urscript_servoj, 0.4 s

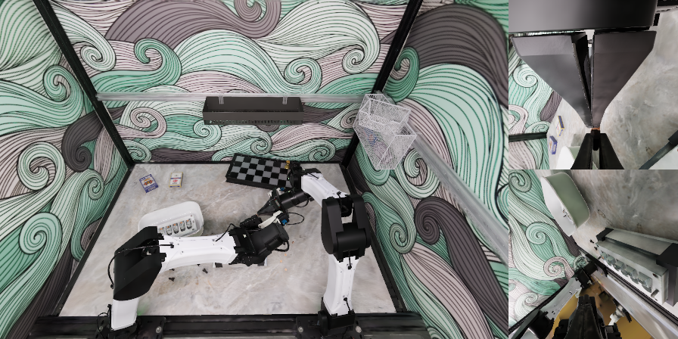R joints 9 115 87 -68 -64 23, 330 -95 160, -19 88 -44, -39 -48 -78, 0. L joints -67 115 83 -23 -56 14, 306 -74 156, 89 1 -45, -40 -45 -80, 7. Camera -123 -65 854, 69 -1 -72, 0 -100 1
servoj([0.1649, 2.0045, 1.5133, -1.1818, -1.1085, 0.4004]) # right
rq_move(255) # right
servoj([-1.1664, 2.0020, 1.4478, -0.4063, -0.9764, 0.2471]) # left
rq_move(235) # left

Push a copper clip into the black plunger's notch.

servoj([0.1713, 2.1291, 1.6341, -1.3754, -1.1372, 0.2345]) # right
servoj([-1.1685, 1.9978, 1.4420, -0.3566, -0.9830, 0.2443]) # left
rq_move(255) # left
